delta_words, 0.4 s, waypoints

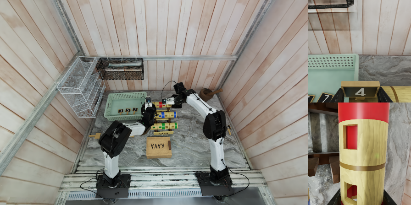R 141 775 619, -29 88 38, -5 -41 91, 46. L -46 730 592, -8 15 99, 100 3 8, 43. Camera 904, 0 77 63, 100 0 0

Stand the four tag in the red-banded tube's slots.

R tipaway 0 close 12 L left 2 down 14 near 2 tipnear 1 cw 1 close 11
